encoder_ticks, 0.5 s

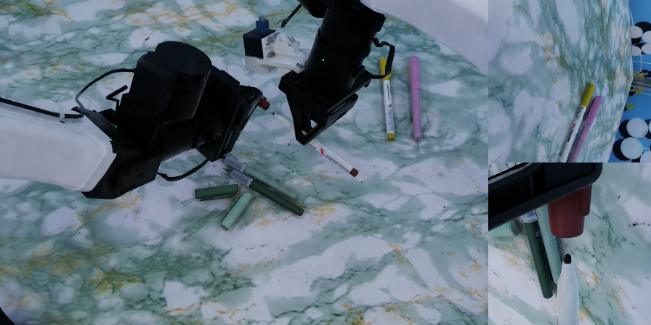R joints 36 124 107 -79 -17 -19, 291 -31 94, -24 18 -95, 76 -57 -30, 9. L joints -38 92 35 30 -2 -91, 336 42 94, 70 -53 -49, 39 -29 87, 12. Camera -109 9 707, 49 5 -87, 10 -100 0
2462,3454,3263,1147,1858,1835,9,1619,3097,2445,2386,2030,1017,12

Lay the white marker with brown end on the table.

2462,3453,3263,1147,1858,1835,0,1599,3098,2443,2386,2015,1008,0
